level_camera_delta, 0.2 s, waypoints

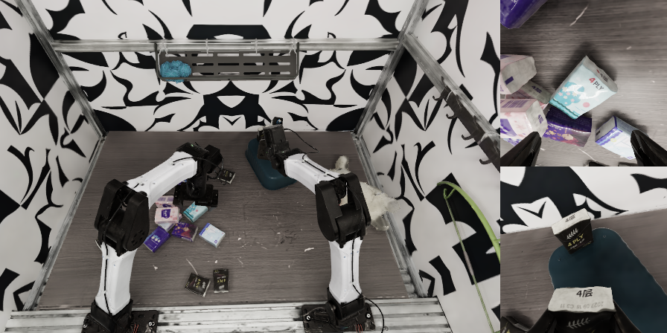R 86 753 670, -10 63 77, 99 17 -1, 37. L -164 805 443, -13 99 -8, 99 13 1, 86. Camera 879, 2 79 61, 100 -2 0

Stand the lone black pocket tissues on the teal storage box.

R509455535534485500494 L518473473508530494494
